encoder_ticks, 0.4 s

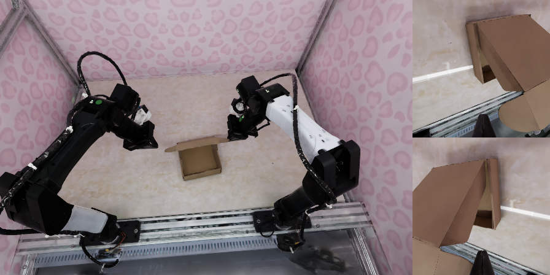R joints 20 88 78 -70 -24 22, 258 -134 178, -1 44 -90, 0 -90 -44, 0. L joints -23 84 77 -71 26 -26, 239 124 196, 0 -47 -88, 1 -88 47, 0. Camera -128 -24 857, 50 -3 -86, -7 -100 0
2275,3048,2933,1252,1771,2302,0,1786,3006,2928,1238,2343,1753,0

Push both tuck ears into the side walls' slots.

2337,3030,2963,1235,1760,2362,0,1784,2988,2925,1229,2333,1735,0
